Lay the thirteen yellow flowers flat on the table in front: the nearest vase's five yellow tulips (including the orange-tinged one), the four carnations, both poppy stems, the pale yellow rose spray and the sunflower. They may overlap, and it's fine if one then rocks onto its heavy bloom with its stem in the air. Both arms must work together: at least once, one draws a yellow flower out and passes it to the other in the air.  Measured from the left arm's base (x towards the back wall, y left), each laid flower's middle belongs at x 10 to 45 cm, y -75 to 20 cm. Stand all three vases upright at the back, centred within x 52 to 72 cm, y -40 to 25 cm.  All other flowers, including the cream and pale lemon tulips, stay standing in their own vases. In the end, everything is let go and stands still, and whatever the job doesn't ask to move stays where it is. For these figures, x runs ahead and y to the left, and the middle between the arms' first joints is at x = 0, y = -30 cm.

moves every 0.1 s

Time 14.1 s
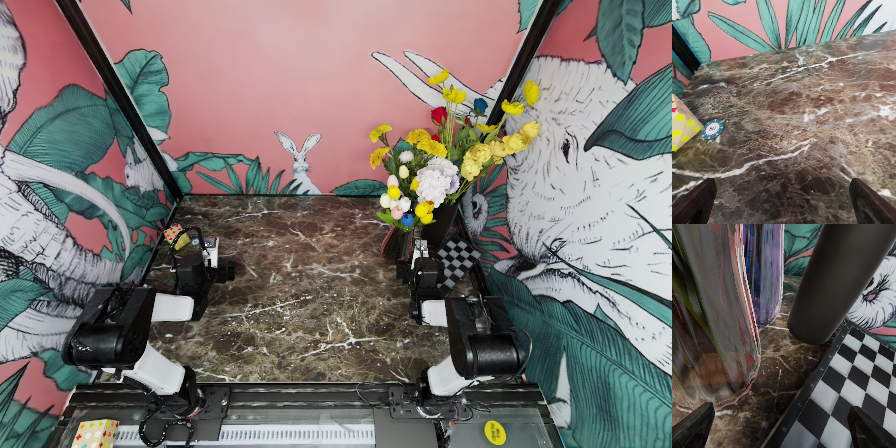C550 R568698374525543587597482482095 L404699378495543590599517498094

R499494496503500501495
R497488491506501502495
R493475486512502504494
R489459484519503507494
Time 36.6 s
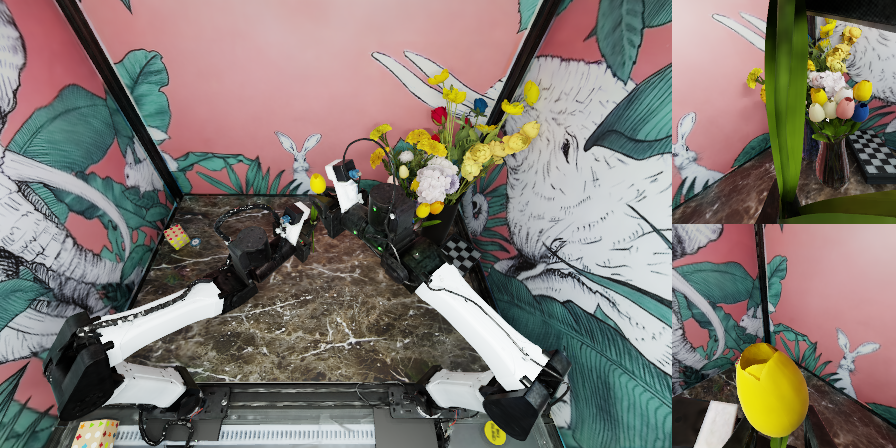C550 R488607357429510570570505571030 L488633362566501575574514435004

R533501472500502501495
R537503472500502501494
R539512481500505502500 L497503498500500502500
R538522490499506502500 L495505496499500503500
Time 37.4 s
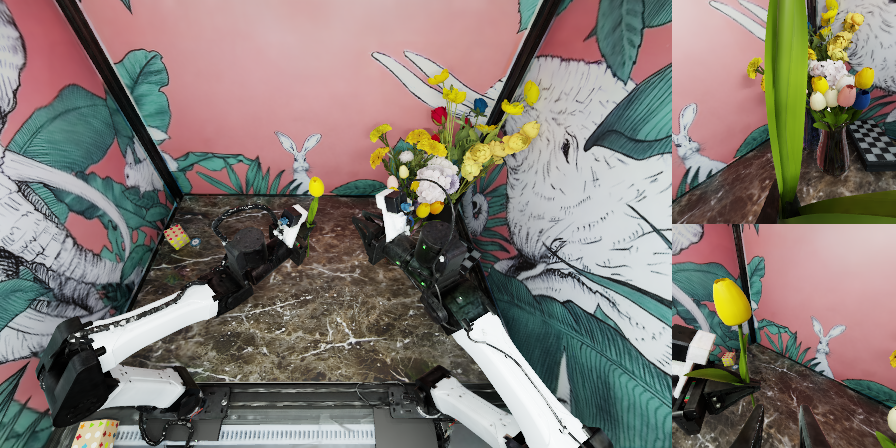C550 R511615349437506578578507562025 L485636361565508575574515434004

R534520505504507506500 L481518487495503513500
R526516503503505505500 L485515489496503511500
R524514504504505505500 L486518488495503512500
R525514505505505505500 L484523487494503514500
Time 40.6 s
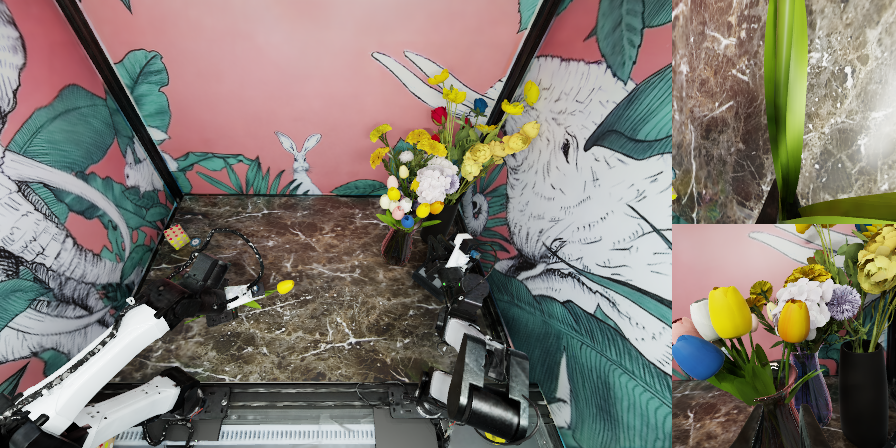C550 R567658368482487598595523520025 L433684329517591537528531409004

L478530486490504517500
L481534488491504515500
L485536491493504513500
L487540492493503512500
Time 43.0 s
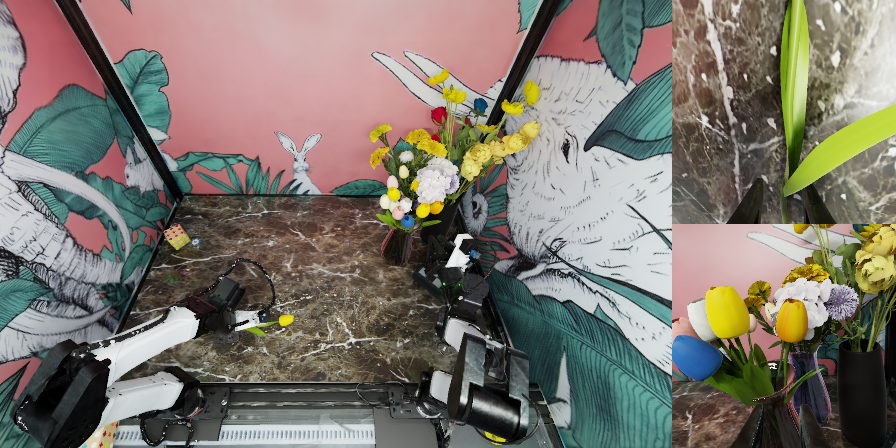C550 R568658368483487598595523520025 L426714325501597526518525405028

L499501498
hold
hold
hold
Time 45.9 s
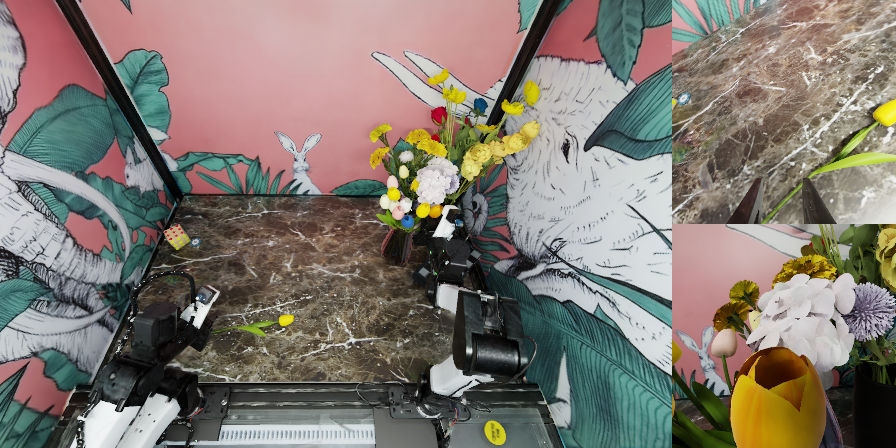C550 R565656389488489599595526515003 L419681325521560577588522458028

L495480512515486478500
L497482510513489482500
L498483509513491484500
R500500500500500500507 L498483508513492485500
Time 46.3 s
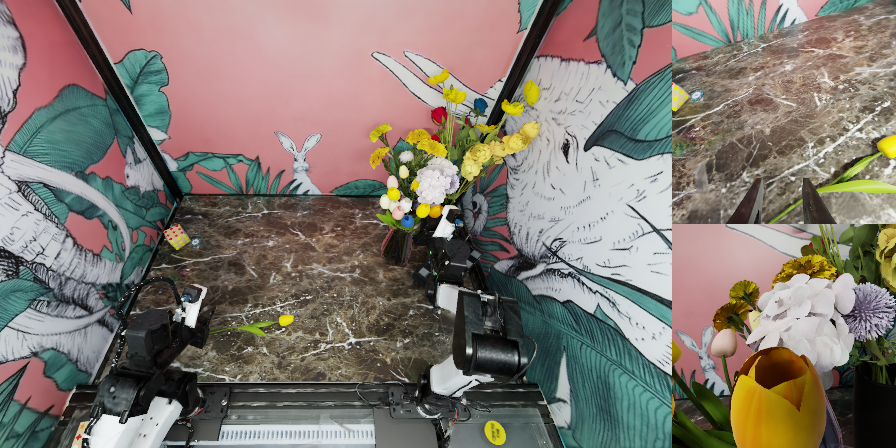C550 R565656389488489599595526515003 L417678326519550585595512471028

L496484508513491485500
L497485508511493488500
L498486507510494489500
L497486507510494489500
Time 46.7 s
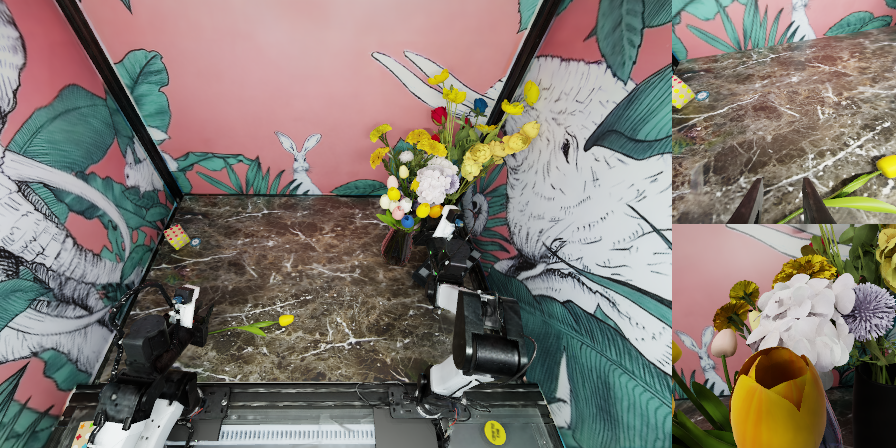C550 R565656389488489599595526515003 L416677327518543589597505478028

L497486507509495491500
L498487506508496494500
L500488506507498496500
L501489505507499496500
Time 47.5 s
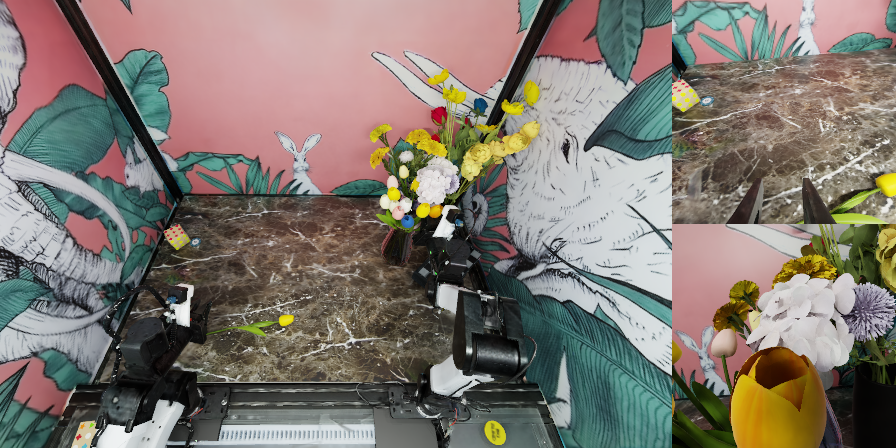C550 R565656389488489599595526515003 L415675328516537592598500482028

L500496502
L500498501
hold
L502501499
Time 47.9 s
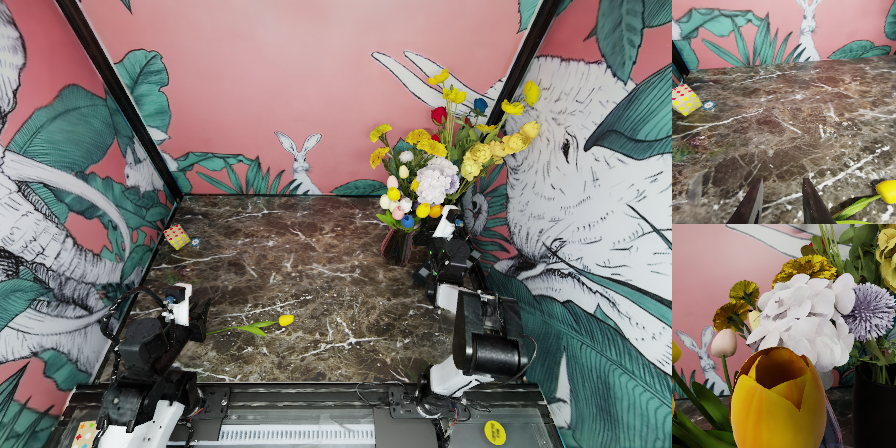C550 R565656389488489599595526515003 L415673329516534593599500483028

L501502499
hold
hold
hold
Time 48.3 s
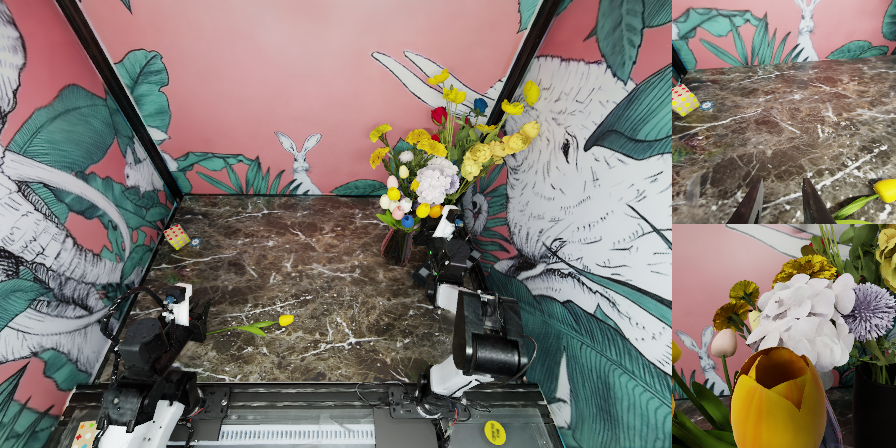C550 R565656389488489599595526515003 L415673329517534592598499482028

hold
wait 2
R502491499
R504482498
R508464496
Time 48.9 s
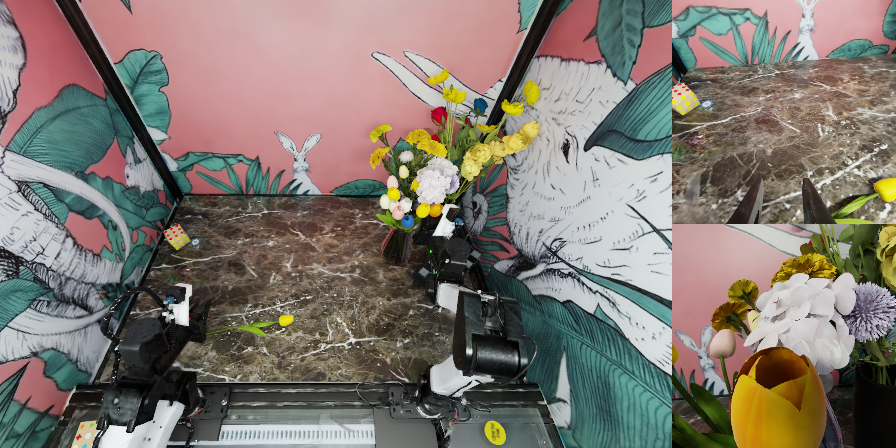C550 R565655390488491599595527514003 L415674328517535592598499482028

R510446492
R514432489
R514432489
R512442490497498501500
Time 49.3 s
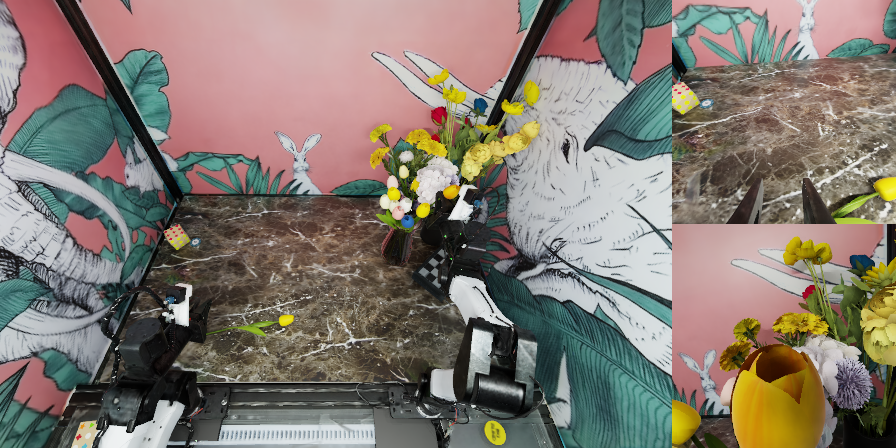C550 R570634389489486598596525514003 L415674328517535592598499482028

R511448490496497501500
R511449489495497502500
R511446488496498502500
R511443486497498502500
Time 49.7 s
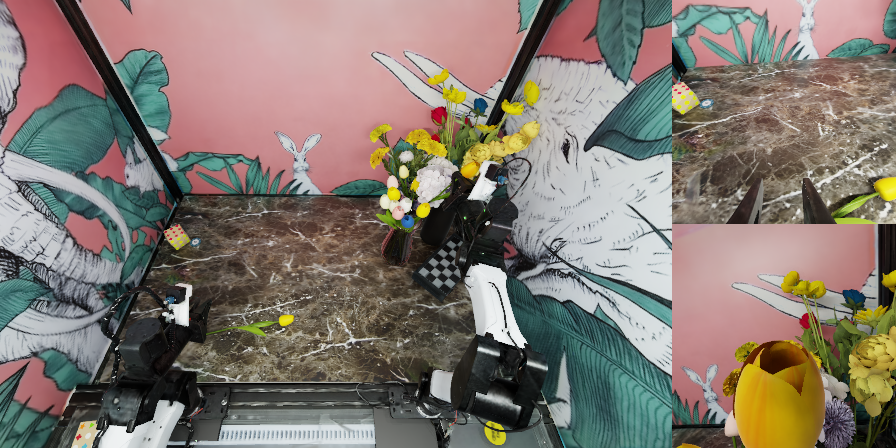C550 R575616388489488599596524514003 L415674328517535592598499482028

R512442484498498502500
R513443483497497502500
R513445484497497502500
R520454480496497503500
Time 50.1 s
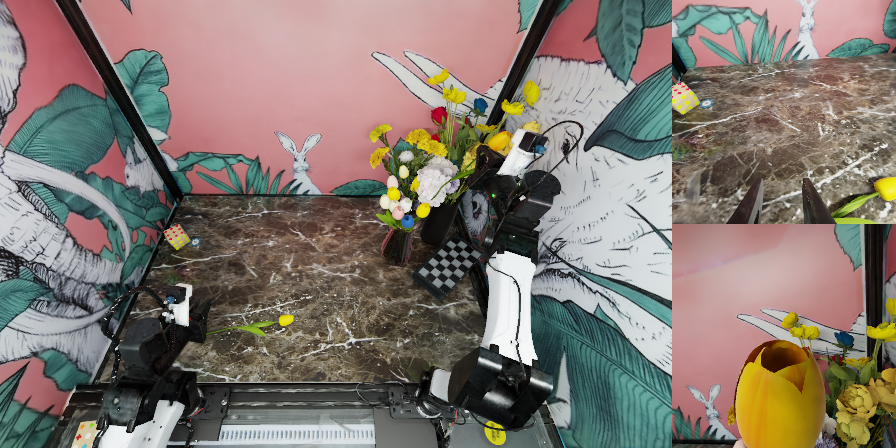C550 R581593383489484598597522514003 L415674328517535592598499482028

R529467478494497504500
R534491474490498507500
R532506472489499510500
R520514476489498511500
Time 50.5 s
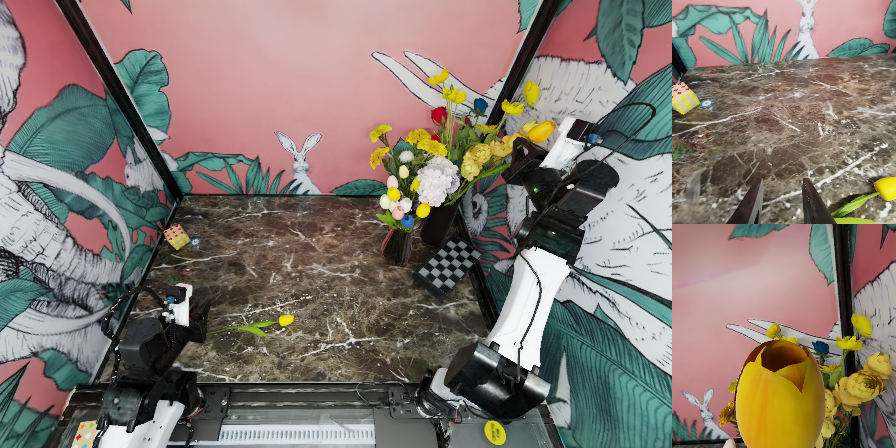C550 R594587376494489599596526509003 L415674328517535592598499482028

R512523476488499514500
R507526473487501516500
R502522474490502514500
R500528473489503515500
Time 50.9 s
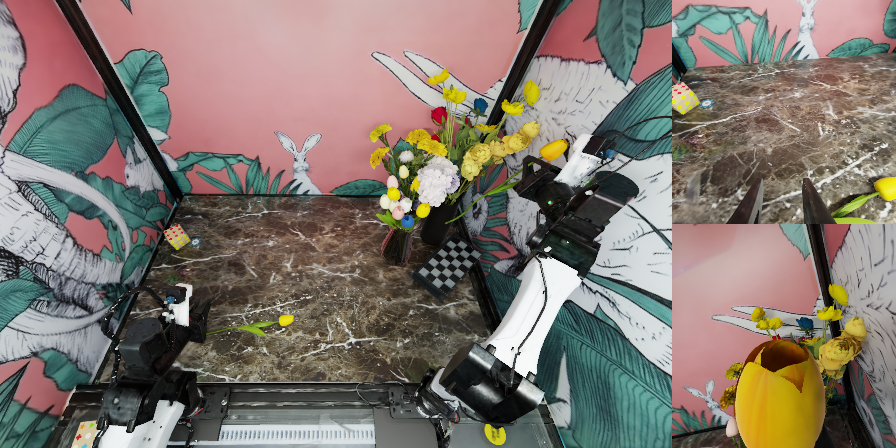C550 R600594370498500600592538502003 L415674328517535592598499482028

R499535474488504516500
R500534478488504514500
R500538478488505515500
R499540478487505516500
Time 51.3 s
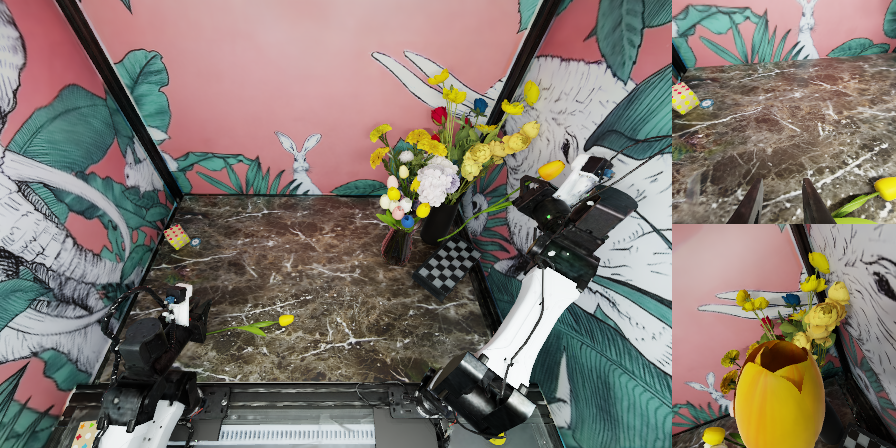C550 R601604365502512599587549492003 L415674328517535592598499482028

R499538478488506515500
R498539478488506515500
R497542478488507515500
R497541479489507514500
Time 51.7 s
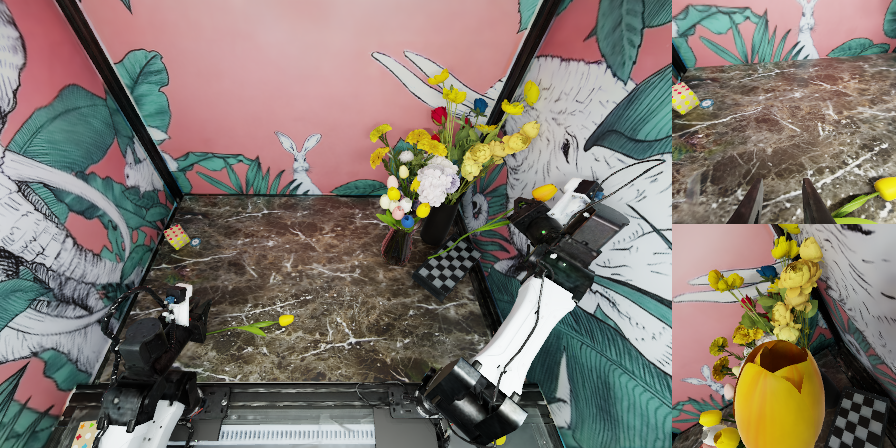C550 R601614361505523597579558482003 L415674328517535592598499482028

R496542479488508514500
R496542479488508514500
R496540479489508514500
R496542478489508514500
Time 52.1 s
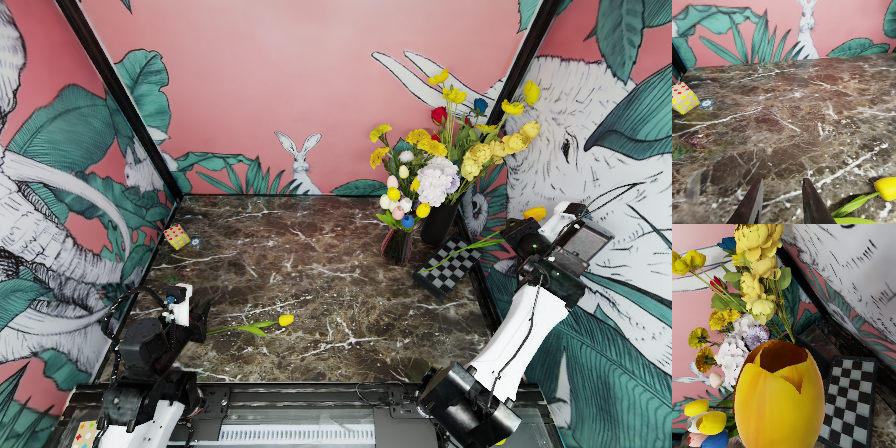C550 R601629355508537592569565468003 L415674328517535592598499482028

R495543478488508515500
R495541480489508514500
R495541480489508514500
R495543479488508514500
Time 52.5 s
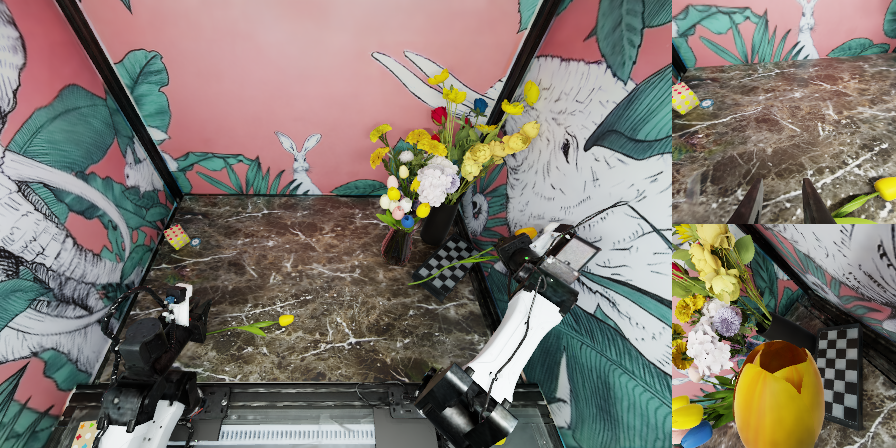C550 R600642351508550586557569455003 L415674328517535592598499482028

R495540479489508513500
R494541479488508514500
R493542478488508514500
R494539479489508513500
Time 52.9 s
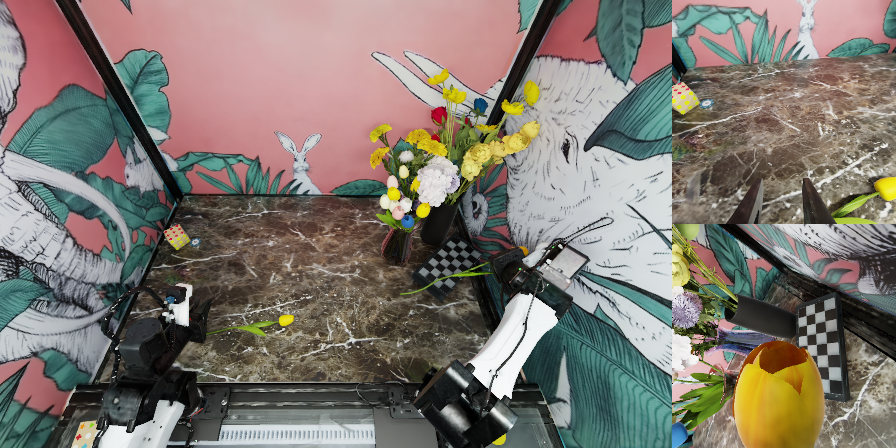C550 R599654346507561579545568443003 L415674328517535592598499482028

R494541479489509514500
R494542479488509514500
R494540480489508513500
R494542480488508514500
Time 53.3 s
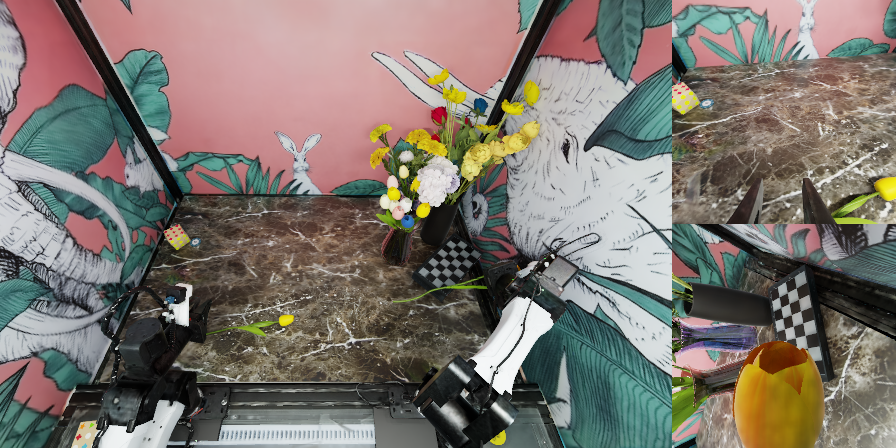C550 R598666341505571571533566432003 L415674328517535592598499482028

R495545481487509515500
R495543482488508515500
R494545482487509515500
R494545482487509515500
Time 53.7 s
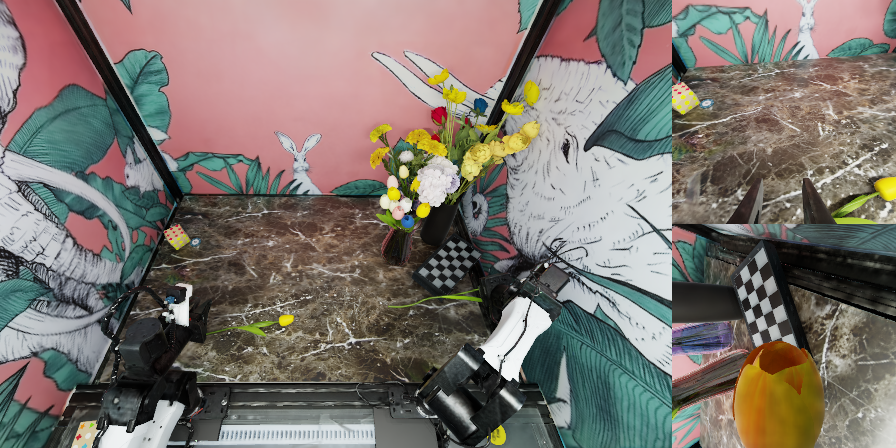C550 R598678337500579561520560423003 L415674328517535592598499482028

R493543483488508515500
R494544485489508513500
R495545486491507511500
R495547488492507510500
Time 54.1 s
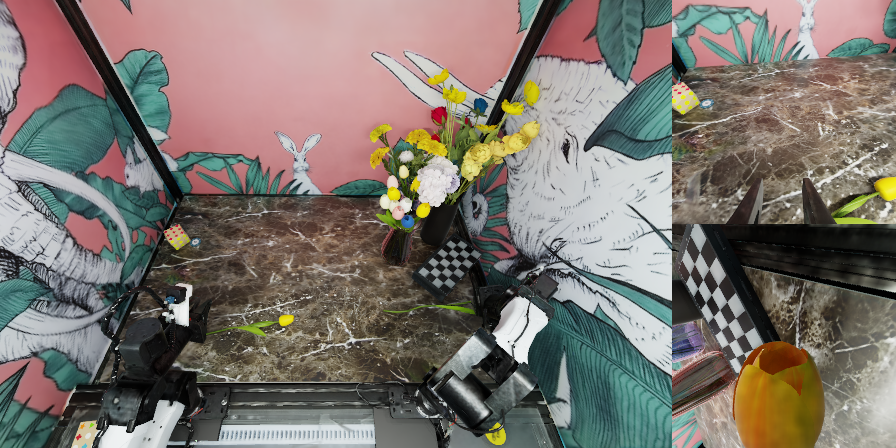C550 R596692334492586551509552415003 L415674328517535592598499482028

R497534492495506507500
R499530495498505504500
R501526498500503501500
R500529498
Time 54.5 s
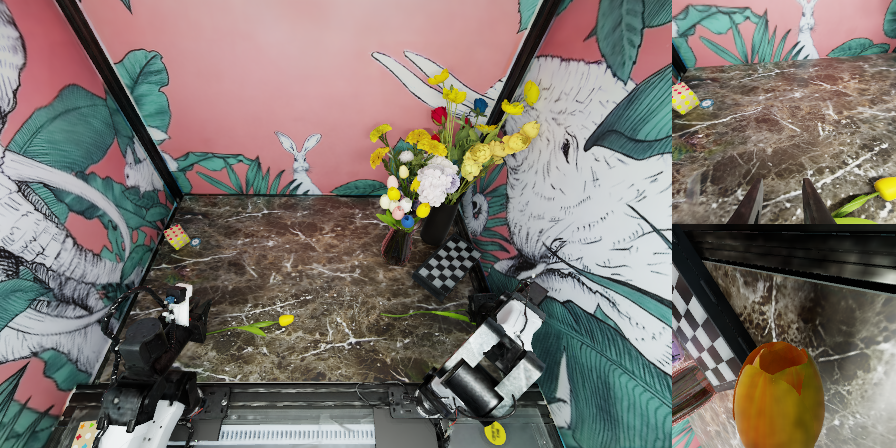C550 R595702332490587548505549413003 L415674328517535592598499482028

R500527497
R500521498
R500514498
R500512498
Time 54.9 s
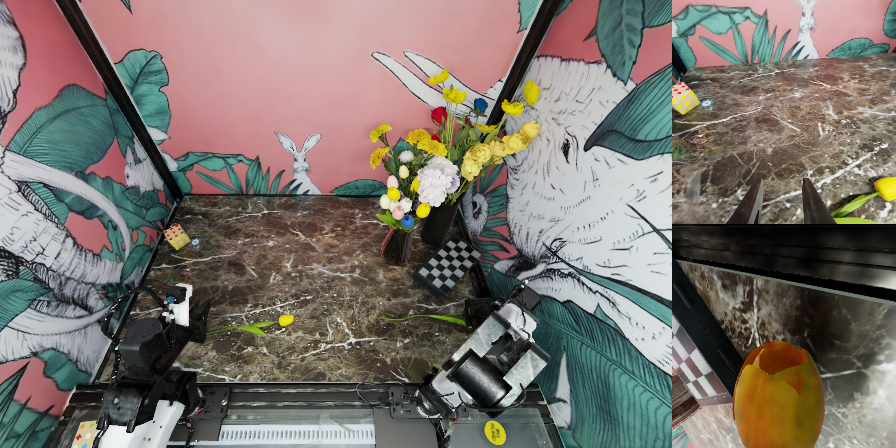C550 R596708333491587548505549413003 L415674328517535592598499482028

R499512497
R497513496
R496514495500502502500
R496513495500502502500
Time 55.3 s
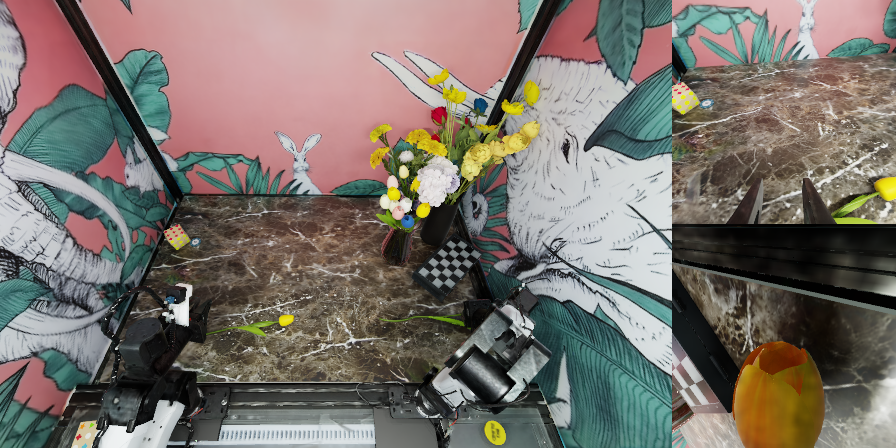C550 R596711333491587549505549413003 L415674328517535592598499482028

R497512496500502502500
R497509496500502502500
R497506496500502502500
R496504495500502502526
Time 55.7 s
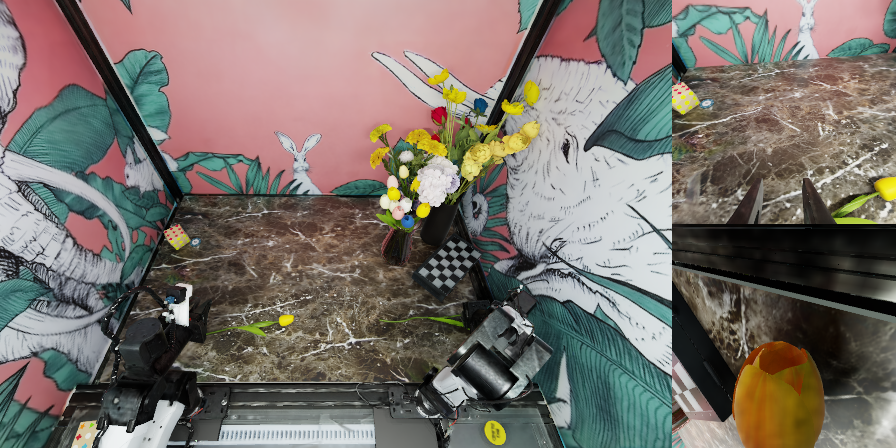C550 R597713333492587549505550413007 L415674328517535592598499482028

R495504495499502503526
R494504494499502503517
R495503495499502503500
R496502496
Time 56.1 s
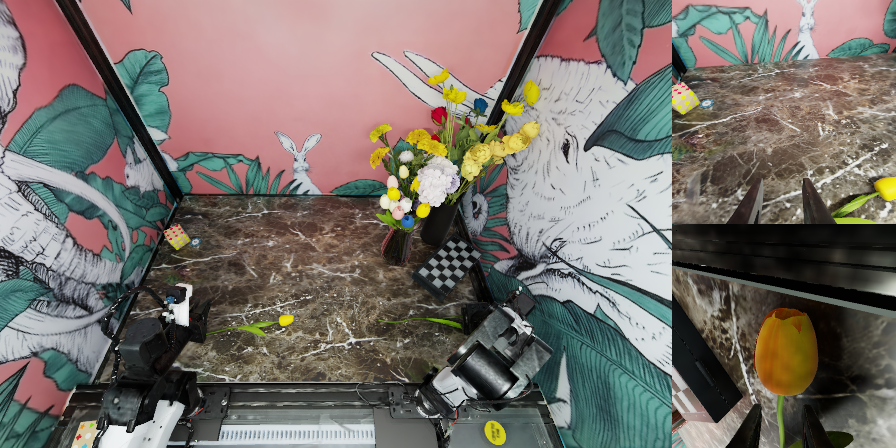C550 R596714332491587548503549413028 L415674328517535592598499482028

R498500498
R498499499
R498498500
R498498500
R498498500
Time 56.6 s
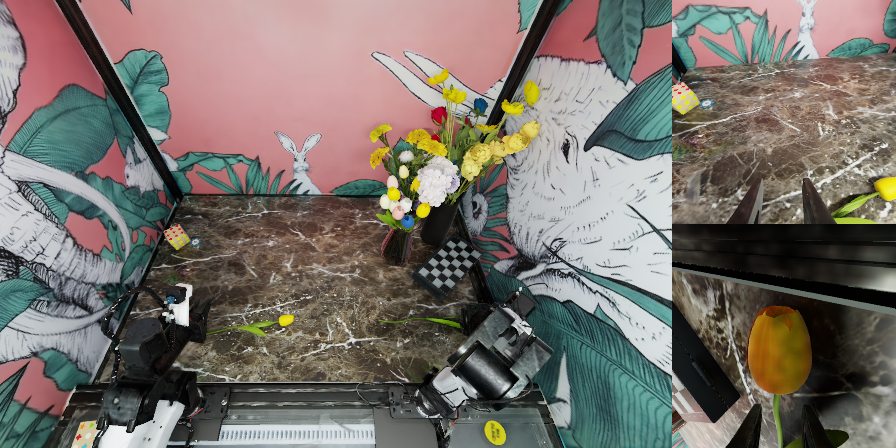C550 R596714332491587548502548413028 L415674328517535592598499482028

R499498501
R499498501
hold
hold
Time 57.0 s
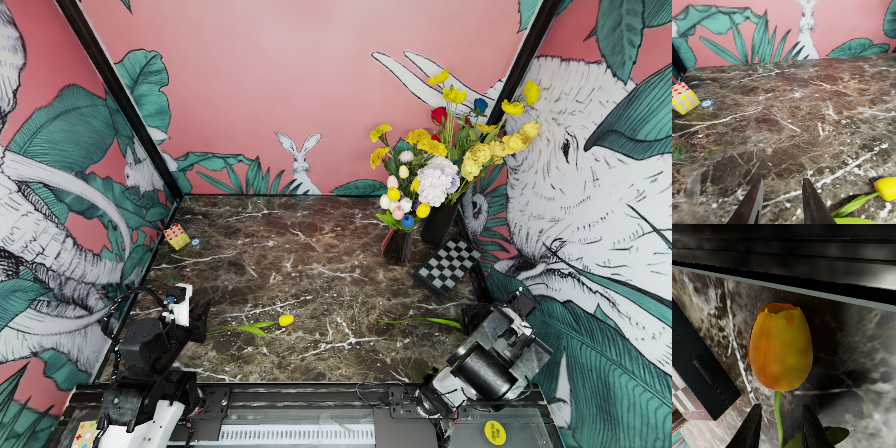C550 R595714332491587548502549413028 L415674328517535592598499482028

hold
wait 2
R501493496
R502485491
R503467485502498498495
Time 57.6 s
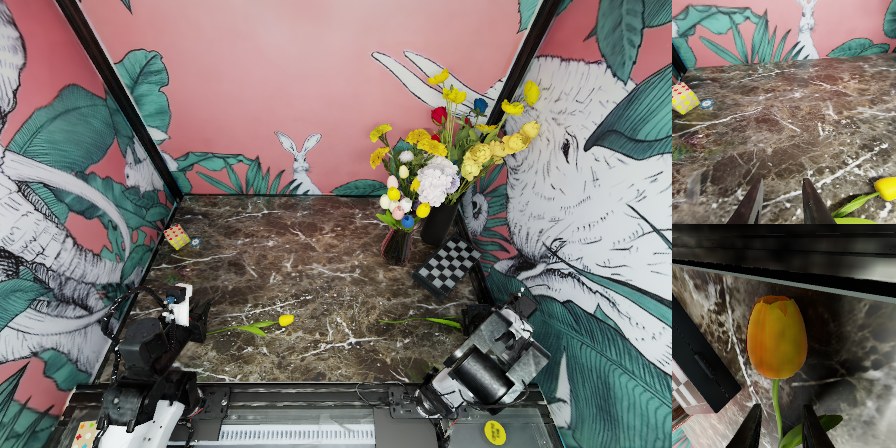C550 R595712330491587548501549413027 L415674328517535592598499482028

R505452481505496495495
R503449488509491490494
R497455495512487487494
R490466502513484486495
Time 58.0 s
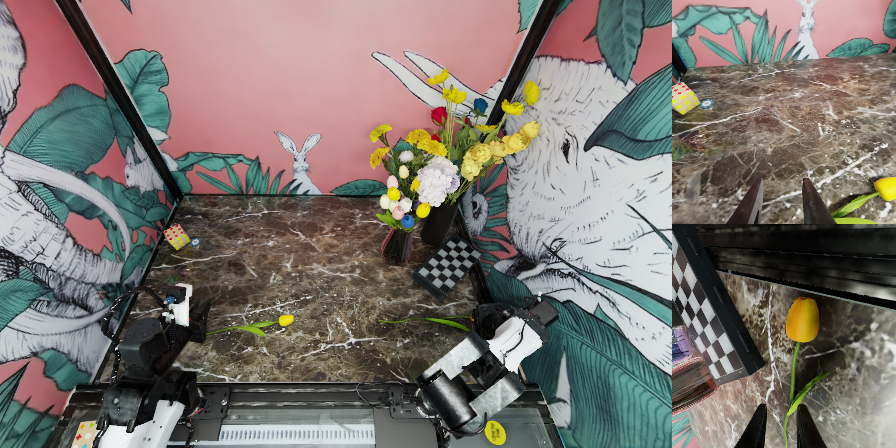C550 R597697326498582557510557418020 L415674328517535592598499482028

R491470506515484485500
R492472511516484484500
R492475513516484484500
R492477517516484483500
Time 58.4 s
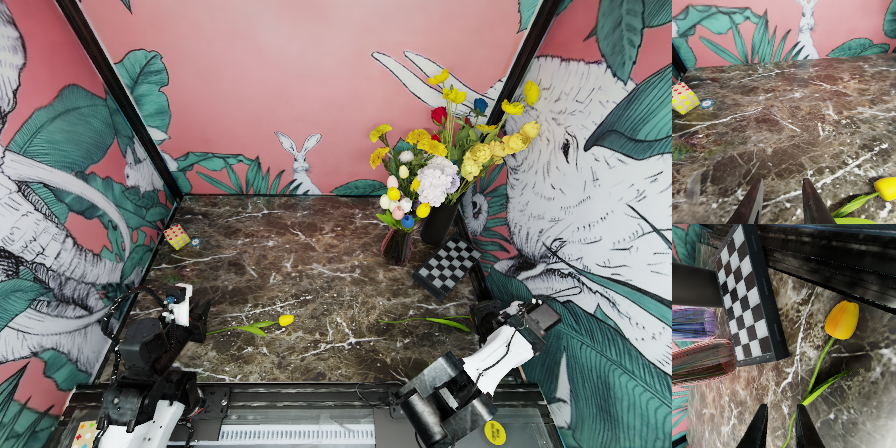C550 R594689328501573569529565430019 L415674328517535592598499482028

R493476520518484482500
R494475522519484481500
R493474524519484480500
R493474526520484479500
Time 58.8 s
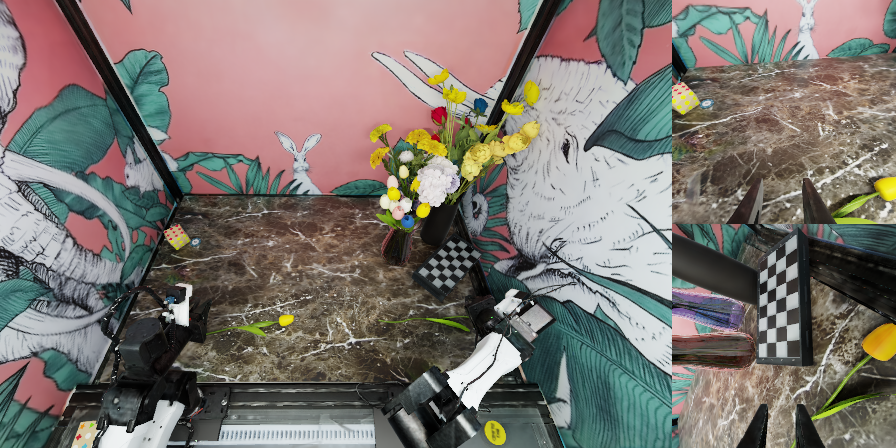C550 R590683333501561579548570446019 L415674328517535592598499482028

R493473526520484479500
R493473526521485479500
R493471526521485478500
R491471526521485478500
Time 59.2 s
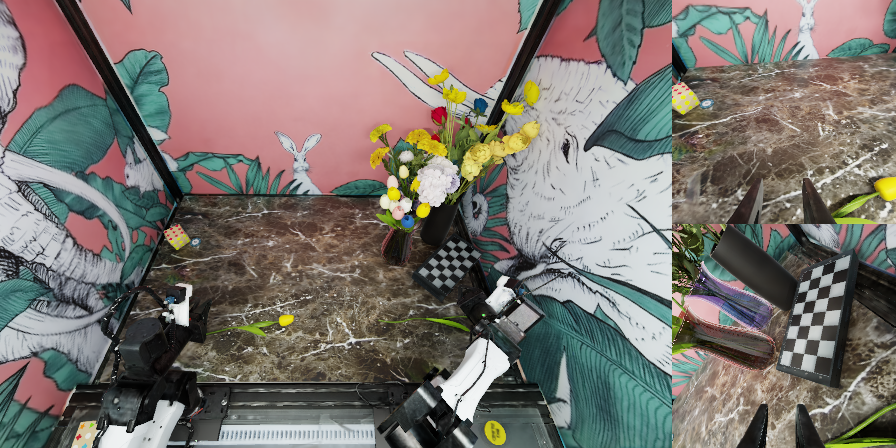C550 R586678339497547588564569466019 L415674328517535592598499482028

R491469526522485477500
R491468525522486477500
R490468524523486477500
R489466523523486476500
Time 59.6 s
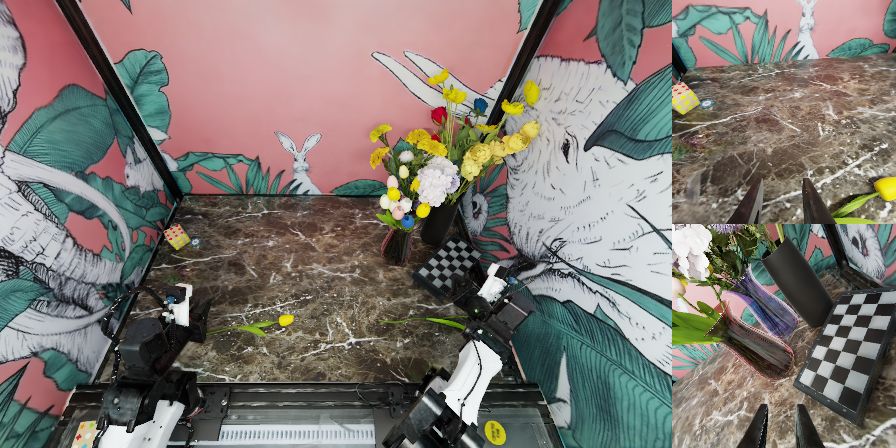C550 R581673346490532594578561488019 L415674328517535592598499482028

R488467523523486476500
R488468522523487476500
R487469521523487477500
R487469520524487477500
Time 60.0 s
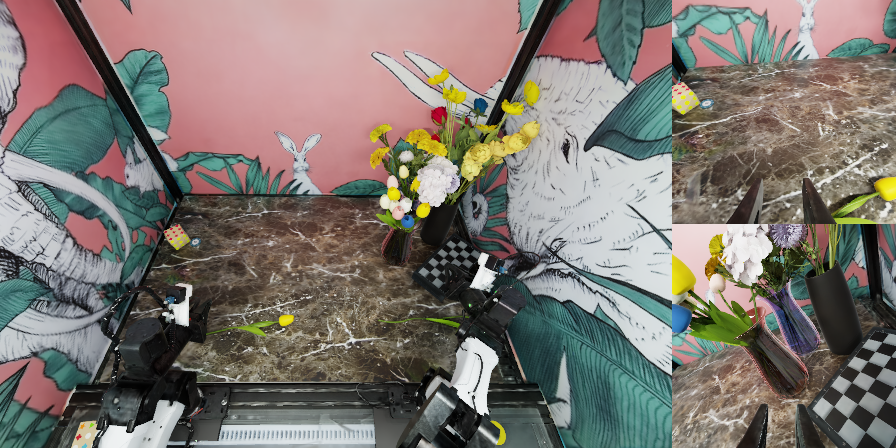C550 R577668352480518596587549509019 L415674328517535592598499482028

R486467520525487476500
R485467519525487476500
R484468518525488476500
R484469517525488476500
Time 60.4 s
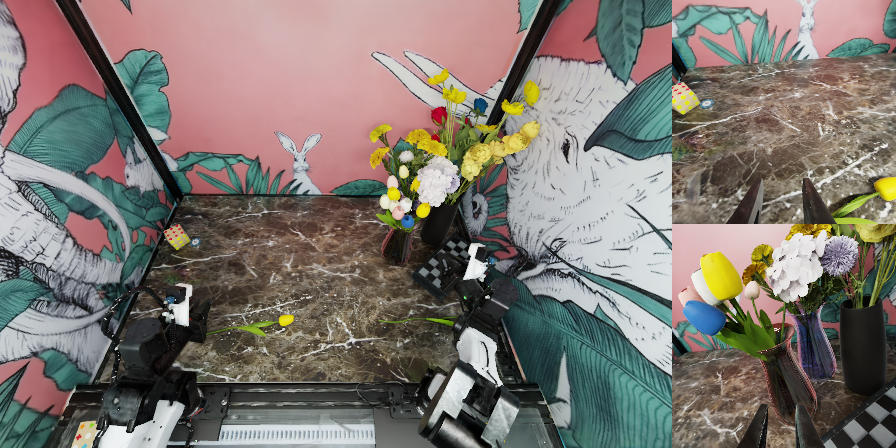C550 R571663358468505595591531529019 L415674328517535592598499482028

R485472515524489478500
R489474512521492481500
R492473511520494482500
R493474510519495484500
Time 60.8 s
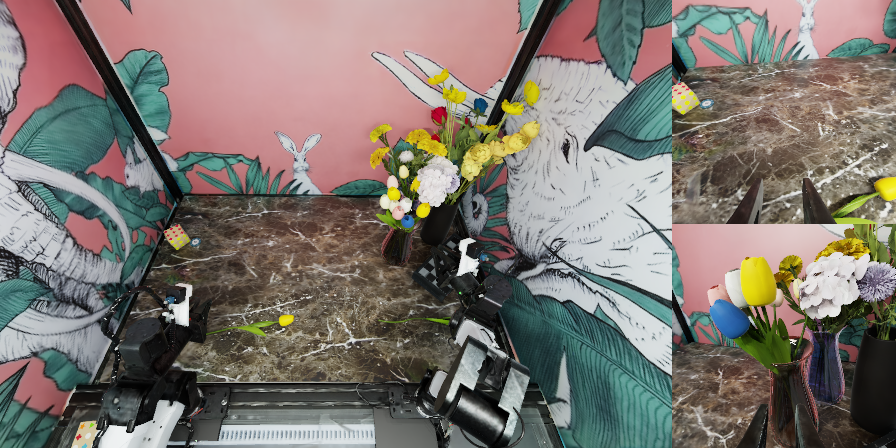C550 R567660361459497591590515541019 L415674328517535592598499482028

R495476511517495486500
R496480511516496487500
R497481509514497489500
R497482509513497489500
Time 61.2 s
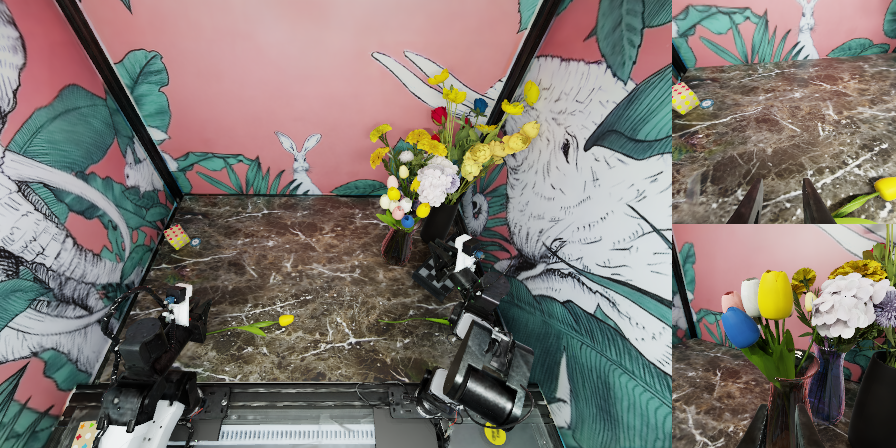C550 R565658364453492588588504547019 L415674328517535592598499482028

R496483509513497490500
R498485509511498491500
R500489507509500493500
R501490504507501495500
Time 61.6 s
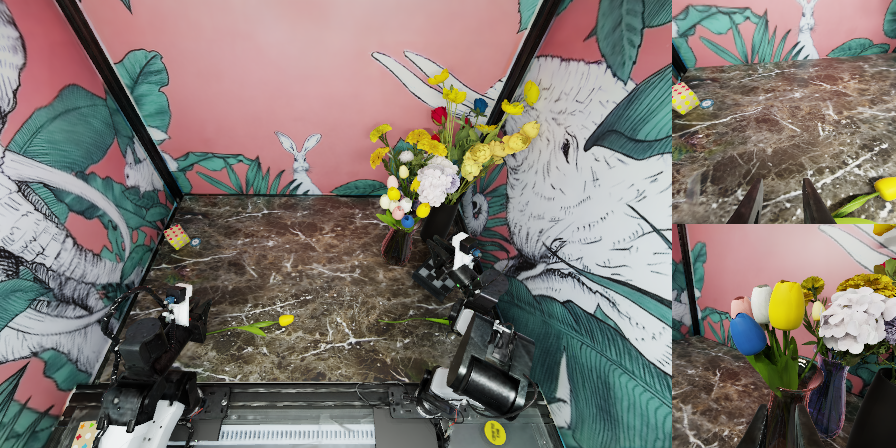C550 R564656365450490586586497550019 L415674328517535592598499482028

R502490504507501496500
R502492504505501496500
R502493505505501497500
R502494504504501497500
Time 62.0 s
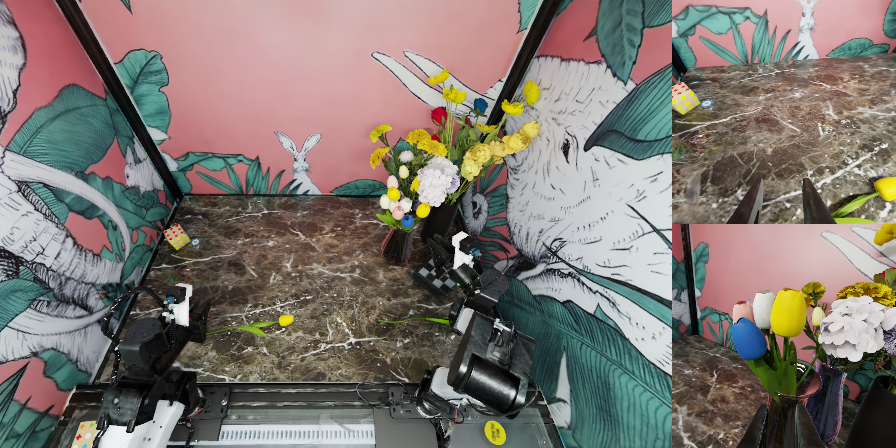C550 R564655365449488585586493550019 L415674328517535592598499482028

R502496503503501498500
R502497502
R502498501
R502499501
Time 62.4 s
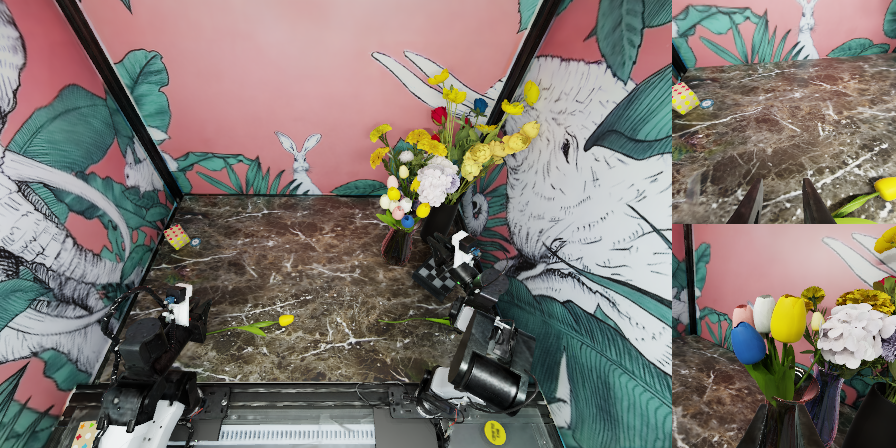C550 R564654366449487585586490550019 L415674328517535592598499482028

R502501501
R502501501
hold
hold
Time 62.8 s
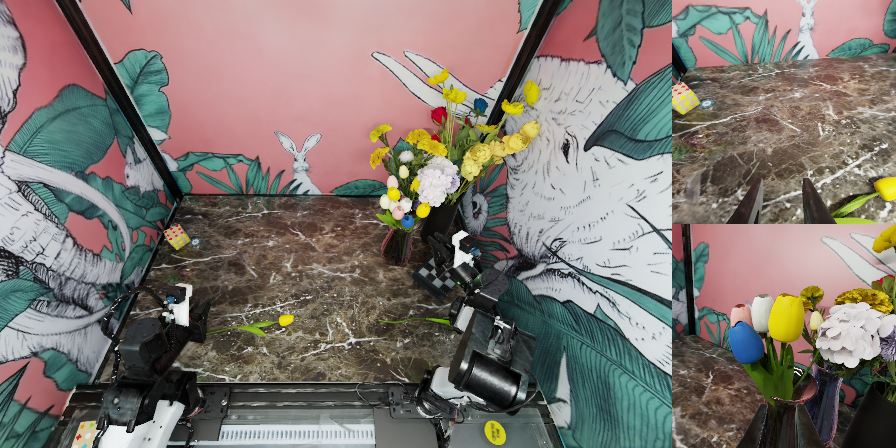C550 R564654366450487585586490549019 L415674328517535592598499482028

hold
R496499504498501503500
R492497509497502505500
R488496516497502505500
R487495520497503505500
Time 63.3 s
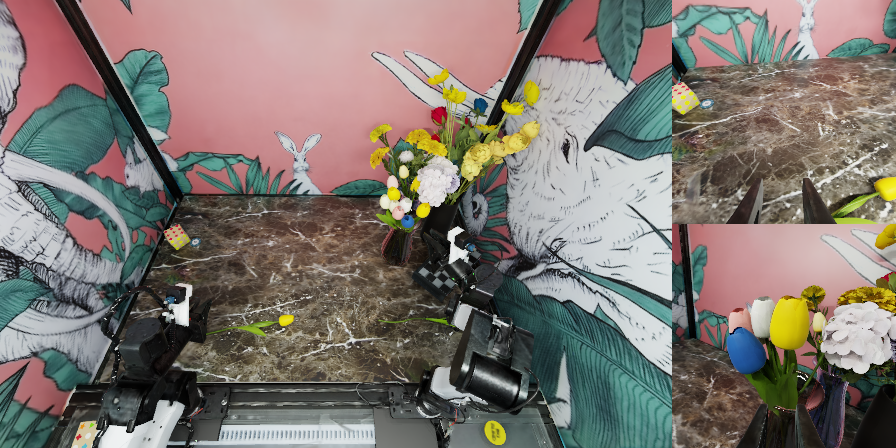C550 R561653369450487586587494550019 L415674328517535592598499482028

R488494523497503504500
R490497524497503503500
R496502518497503502500
R498505516496503502500
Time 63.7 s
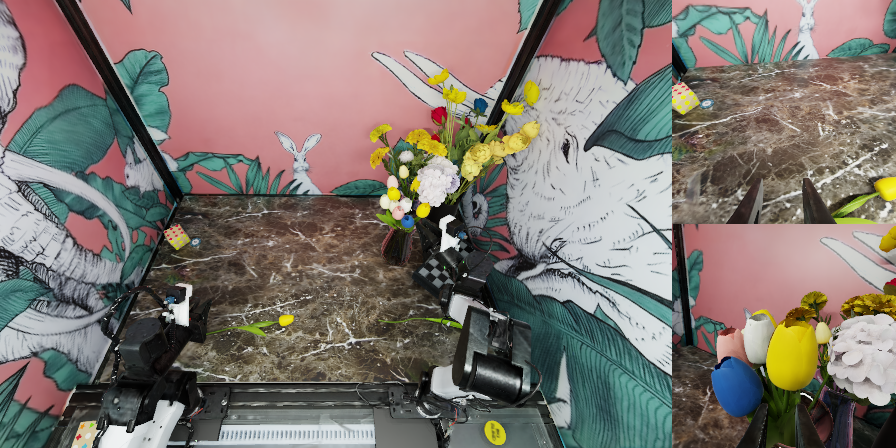C550 R557651375451486586587495548019 L415674328517535592598499482028

R497505514497502501500
R494502514
R495502513
R497503508
